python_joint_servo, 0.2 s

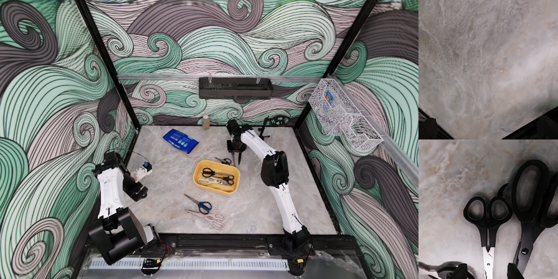R joints 25 145 133 -67 5 22, 494 -90 51, 23 0 -97, 4 -100 1, 35. L joints 30 74 61 -73 9 66, 202 390 138, 14 -10 -99, -60 -80 0, 88. Camera -124 65 893, 64 0 -77, 1 -100 1
right.servo_j([0.437, 2.526, 2.327, -1.167, 0.091, 0.392])
right.gripper.move(0.035)
left.servo_j([0.517, 1.296, 1.065, -1.271, 0.153, 1.157])
left.gripper.move(0.088)

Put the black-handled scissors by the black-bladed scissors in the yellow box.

right.servo_j([0.433, 2.543, 2.291, -1.075, 0.092, 0.369])
left.gripper.move(0.089)
